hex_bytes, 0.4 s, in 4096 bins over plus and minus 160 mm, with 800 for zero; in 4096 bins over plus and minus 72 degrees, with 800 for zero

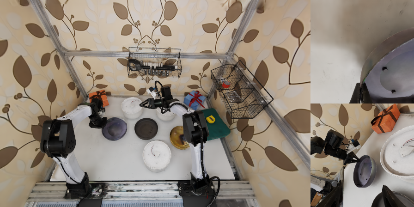R -70 665 574, -97 24 3, 21 77 60, 65. L -356 791 472, 0 100 9, 100 0 1, 3. Camera 863, 2 75 66, 100 -2 0

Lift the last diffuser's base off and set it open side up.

7F07E780D80A7F67FC4B97AC8088AB7FC7DB803FFF
